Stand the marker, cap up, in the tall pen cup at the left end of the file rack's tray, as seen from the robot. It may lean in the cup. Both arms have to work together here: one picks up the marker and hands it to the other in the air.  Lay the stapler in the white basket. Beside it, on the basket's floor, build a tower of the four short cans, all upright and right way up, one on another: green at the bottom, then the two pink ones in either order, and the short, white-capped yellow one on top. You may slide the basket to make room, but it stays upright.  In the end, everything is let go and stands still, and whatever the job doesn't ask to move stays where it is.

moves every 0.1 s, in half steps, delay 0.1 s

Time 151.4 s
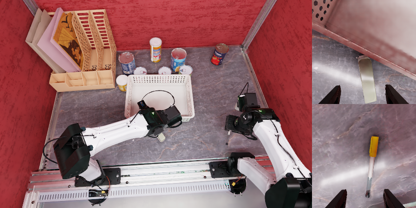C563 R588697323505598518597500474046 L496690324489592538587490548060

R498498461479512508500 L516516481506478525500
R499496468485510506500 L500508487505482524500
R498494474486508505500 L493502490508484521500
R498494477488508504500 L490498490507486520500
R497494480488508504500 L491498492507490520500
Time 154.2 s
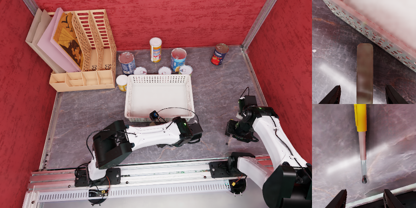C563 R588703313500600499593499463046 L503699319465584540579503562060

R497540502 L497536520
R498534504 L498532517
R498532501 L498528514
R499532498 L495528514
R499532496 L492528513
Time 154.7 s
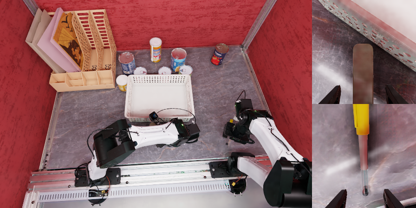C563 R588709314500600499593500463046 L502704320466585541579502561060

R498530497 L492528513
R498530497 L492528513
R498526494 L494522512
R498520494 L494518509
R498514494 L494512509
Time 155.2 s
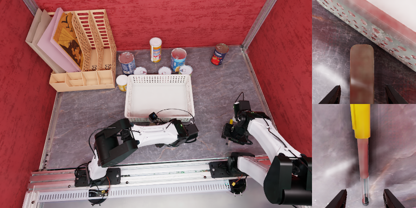C563 R588712314500600500593500463046 L502708321466585541579502561060

R498512494 L493510508
R498512491 L493510508
R498512491 L492510506
R498512491 L492508506
R498508494 L495506504
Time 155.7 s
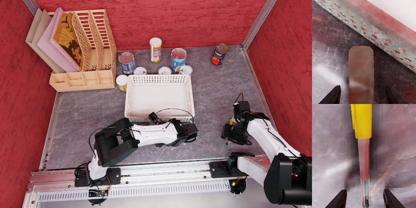C563 R588713314500600500593500463046 L501709322466585541579502561060

R500504497 L500502503
hold
hold
hold
hold
R500500500500500500460 L500498500500500500460
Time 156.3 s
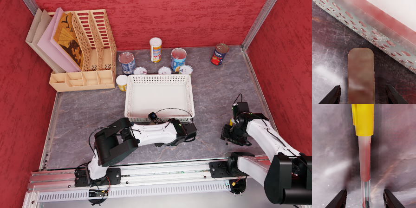C563 R588714313500600499593499464046 L501709322466585541580502560060

R500498500500500500460 L500498500500500500460
R500498500500500500475 L500498500500500500467
R500498500500500500491 L500498500500500500481
R500498500500500500492 L500500500500500500481
R500498500500500500492 L500500500500500500481
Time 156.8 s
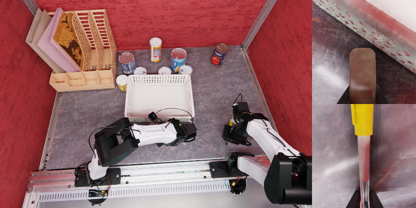C563 R588714313500600499593499464010 L501709322466585541580502560027

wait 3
L500498500
R500482500 L501490494
R501464502501500502492 L501482492
R498446507512498503492 L502462483499504498490
R491436514522494506492 L504442475499508498490
R478438517532486509492 L506416471496518495490
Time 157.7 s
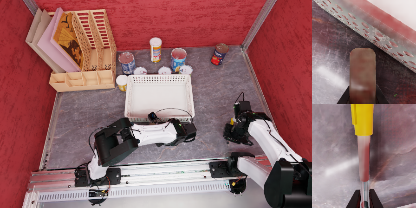C563 R587709314500600503593501464010 L500709322465584540580504560027

R466442518534478512492 L510390467494528492490
R456446525535472514492 L510376470492534489490
R450446530535468514492 L505376474488534491490
R460458530528474511492 L500406477489528496490
R456456535531472512492 L493414488490526497490
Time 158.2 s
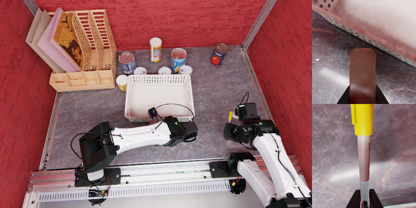C563 R582699316492597524596513476010 L501692319474586543588503548027

R453452540534470512492 L486414498489526498490
R457456540531474512492 L490424500491522494490
R453448548537472512492 L487420520493516490490
R445444554541468514492 L480424533493514490490
R436438558548464517492 L474434555493512490490
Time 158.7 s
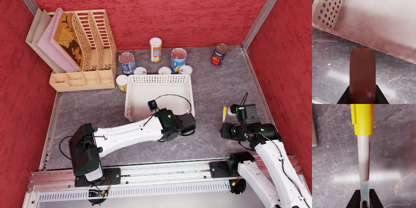C563 R575694319482592535597521493010 L499681321478588542593506537027

R431434561550464517492 L472442566494510489490
R444442555542472516492 L483456550497510490490
R444444555542472516492 L490468553499512488490
R440444557543470518492 L494476559500512487490
R444450549541472514492 L501478554502510483490
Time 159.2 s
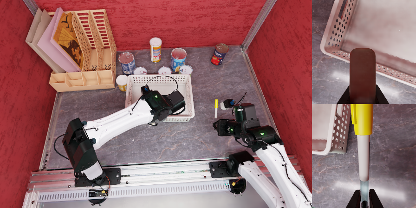C563 R565687325468582547595529514010 L491677333477590538593509535027

R438450551542470516492 L500484567505510484490
R436452551544470515492 L505494571507514482490
R442456546538474514492 L510496563508514484490
R437454550542472516492 L506510568508516487490
R432452553543472518492 L506524568506518488490
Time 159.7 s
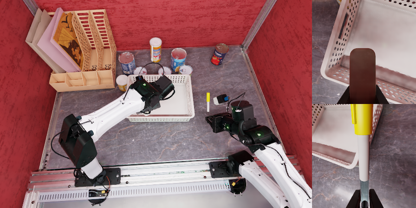C563 R556682331455570555589531533010 L486677345481590539594506532027

R440454547542474516492 L508526561506516488490
R434450549545472516492 L509534566507518490490
R428444551550470520492 L513538568512522489490
R435446546546474518492 L517532560512520489490
R430446547547472520492 L516540561514522489490
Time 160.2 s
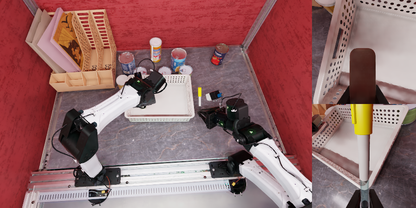C563 R547679337442558558581531550010 L481685355483590540596507525027

R427440549551472522492 L520546563516526488490
R435440544547474520492 L521538554516524488490
R428438544554472522492 L524542552516526488490
R420432550561470524492 L530542550519530488490
R410438553565468526492 L532540543520528487490
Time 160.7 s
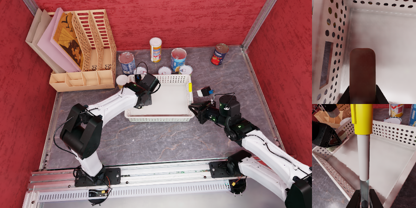C563 R536678344431544557571527564010 L479697361487589543599508514027

R410436550568468527492 L532532539519524488490
R430426537561476524492 L535510536518516487490
R438418531561478524492 L535498536518512484490
R445420526556480525492 L531494532516510485490
R446434525551480522492 L526500525512508486490
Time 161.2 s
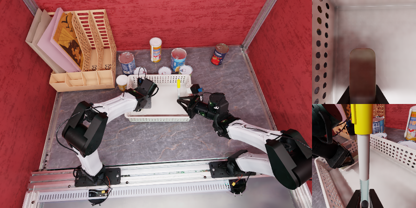C563 R524678352420526554560518578010 L479705363492588547600507504027

R451438522547482520492 L525500524510506487490
R462428516544486519492 L525496524510504487490
R465428514542488519492 L524496519510504487490
R470436510536488515492 L523496518510504487490
R470446510532490513492 L523498518509504488490
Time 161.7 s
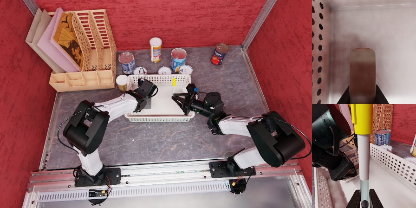C563 R518677355416515551553511584010 L480708364493587548600507502027

R470452510531490512492 L523498518509504488490
R472456509531490512492 L522502516507504490490
R472460509531490512492 L521504514507504490490
R478460507528492511492 L520504513506504491490
R482458503524494509492 L518502511506504491490
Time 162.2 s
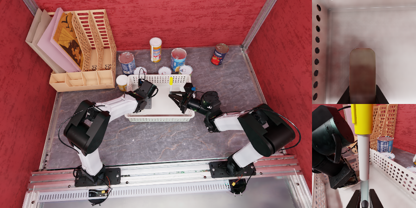C563 R515676357413509549550507586010 L480708365494587550600506502027

R487456500522494509492 L517500510506504491490
R489458498519494508492 L517500510504504492490
R489462498519494508492 L516500508503504490490
R490462500519496508492 L516500508503504490490
R492468499518496507492 L515500506501502492490
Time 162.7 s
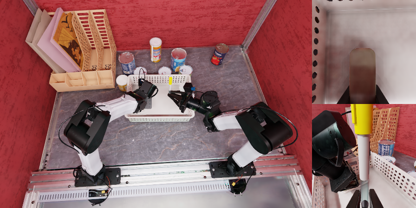C563 R514674357412505548548504588010 L481708365495586551600505502027

R494480499511498504492 L514500505502502493490
R497492500 L510500503
L508500501
L504500499
hold
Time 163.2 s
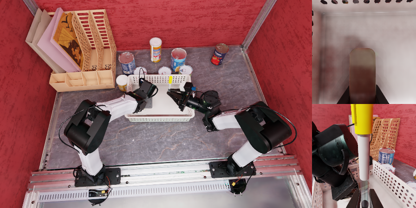C563 R513670357412499547547499588010 L482708366498585552600502501027

hold
hold
L500500497498500501524
L500500497498500501524
L499500498498500501520
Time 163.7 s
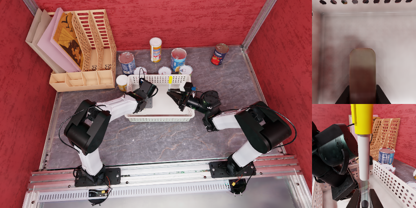C563 R513670357412499547547499588010 L483709366499586552600501501039

hold
hold
hold
hold
hold
L500480497
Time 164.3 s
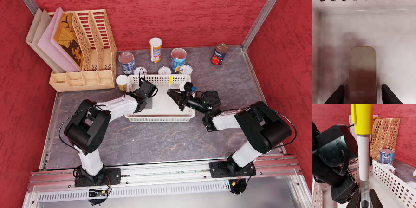C563 R513670357412499547547499588010 L482709366498586551600502501050

L502464493
L504432489502510496500
L506398488504518492500
L516374488508532487500
L524366489508544484500
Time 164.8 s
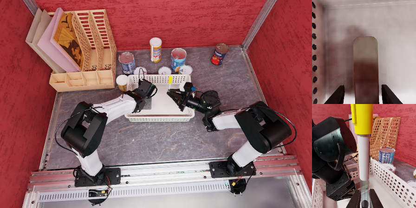C563 R513670357412500547547500588010 L482704363500588548600502496050

L529378488506552485490
L526392485505556486490
L532400483505558486494
L537398482509560486500
L542394483514560485500
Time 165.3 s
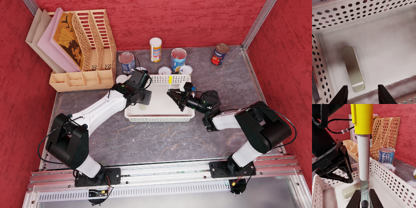C563 R513670357412500547547500588010 L487686361520586547595495468040

L542392483517560482500
L544392485520558483500
L544392485521558482500
L545394484524558482500
L544396482527558482500
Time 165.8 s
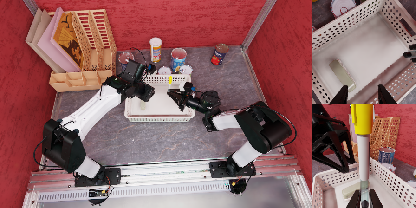C563 R513670357412500547547500588010 L494672359541581541579491439040

L543396480528558481500
L544396479530556480500
L544398479533556478500
L546402478533556478500
L542412476532550479500
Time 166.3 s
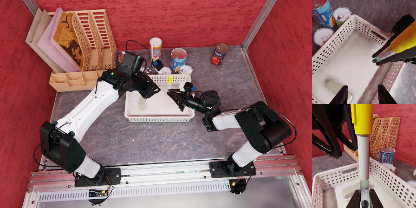C563 R513670357412500547547500588010 L502660357559573534555494417040

L540418477530544480500
L530436483524532485500
L520448487518522487500
L514454492514514489500
L512460493512510489500
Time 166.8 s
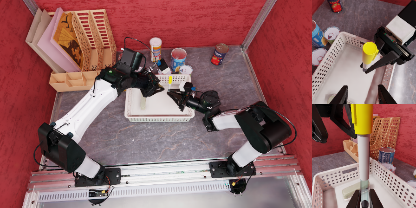C563 R513670357412500547547500588010 L506654355569567529539500408040

L511462494510508490500
L509462496510508490500
L508462497510506490500
L506468498510504493500
L503476498508502494500
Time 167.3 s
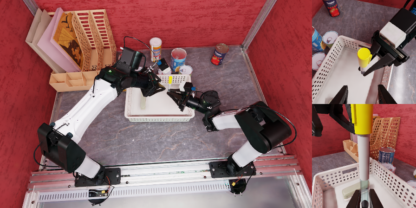C563 R513670357412500547547500588010 L508651354571564528536500407040

L502482499505502496500
L501490502
hold
L498506501
L498508501
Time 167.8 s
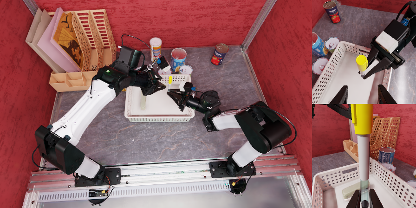C563 R513670357412500547547500588010 L508648354573561529535503406040

L498508501
L500508500
L498508501
L500508500
L498508501
L498508501
L509514506
L522522509
L531530514
L534536519
L534536519
L525528516498494501500
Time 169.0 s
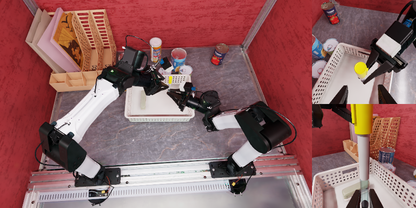C563 R513670357412500547547500588010 L511650355574561528533503406040

L519524516500494503500
L516524515500494503500
L518530514497494502500
L518534514495494504500
L518534514495494504500
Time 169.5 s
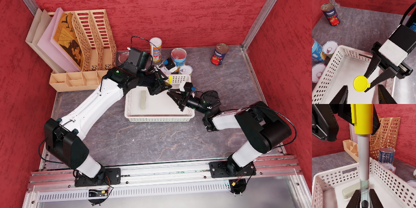C563 R513670357412500547547500588010 L515651357574560529534504406040

L517530512497496502500
L512526509497496502500
L506522508497496502500
L505520506497496502500
L505522506495496504500
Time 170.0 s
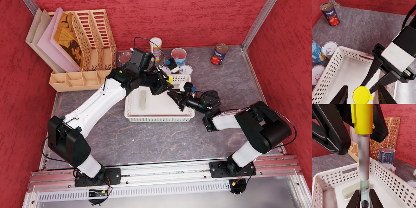C563 R513670357412500547547500588010 L517653358574560529534504406040

L504522505495496504500
L504522505495496504500
L501514502
L500508500
hold
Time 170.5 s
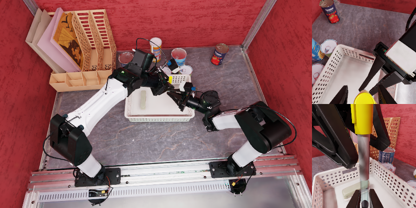C563 R513670357412500547547500588010 L517655358573562529535503407040

hold
hold
hold
hold
L500500500500500500460
L500498500500500500460
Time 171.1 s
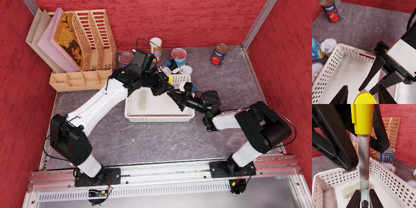C563 R513670357412500547547500588010 L517656358573562529536502407029

L500498500500500500482
L498498501502500499489
L500498500502500499489
L500498500502500499489
R499498498500500500527
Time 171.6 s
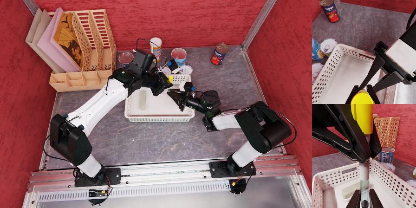C563 R513671357412500547547500588010 L517656358573562529536502407012

R499498498500500500527
R499498498500500500520
L500494500
L500494500
L500494500
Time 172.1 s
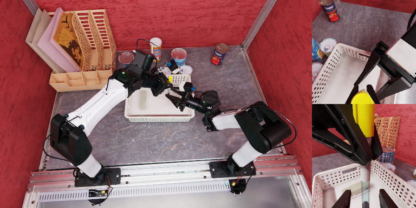C563 R513671357412500547547500588035 L517656358573562529536502407012

L500494500
L499494498
R517498492 L492488499
R534498485 L485480496
R554502472492502499500 L470468493500498500490
R566506465483504498500 L459454488
R550512470468506497500 L441446492502492499490
R529522478454508495500 L435442496503486498490
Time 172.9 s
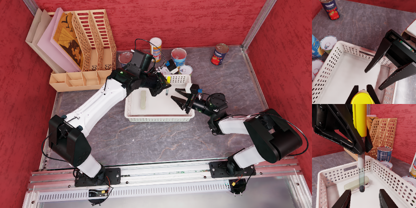C563 R520668353413500549549501587035 L514656358571563530537501407012

R510542487441510492500 L424448502505480496490
R505556494433512488500 L414464505502476499490
R503552500444512489500 L426484505498478501490
R501546504449512488500 L424496509496474501490
R500544503449514488500 L421500511494472502490
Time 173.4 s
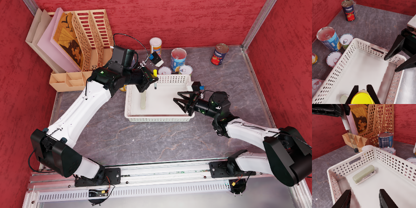C563 R521670350415516550552521583035 L501647360569560541548505412012

R497534502457512490500 L426498511496474501490
R496528501457514490525 L418490514497472500490
R495530504455516486525 L415492513497470500490
R497528502459514488514 L424496512497472500490
R495528504458516487500 L420498513497470500490
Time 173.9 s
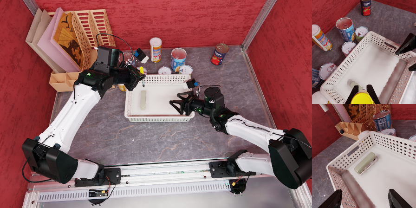C563 R519674351419534548558537572059 L486646364561560552562504422012

R494536502455516484500 L417498512497470500490
R494534502460514483500 L427496512499472498490
R492538503458516481500 L421494514499470498490
R494544502454518479500 L419494515500470497490
R496542501460516480500 L426494515502472499490
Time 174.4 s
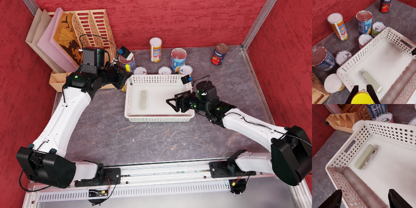C563 R516676351425550544566546560059 L472647367551561561575503434012

R496542501459518478500 L422494516502470499490
R494542499458520474500 L419492518503470498490
R494538499462518476500 L426492518504472499490
R494538499464518475500 L422492519504472499490
R498544497461520472500 L419492518504470499490
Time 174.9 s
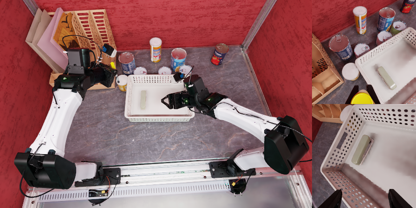C563 R511680352435566537575549545059 L457648370540561569585503448012

R499542498465518474500 L425490516504472499490
R498542497466520471500 L420492517504472499490
R501542494465520466500 L419494518504470499490
R501538494469518468500 L426494518504474499490
R502540493469520466500 L420498520503472498490
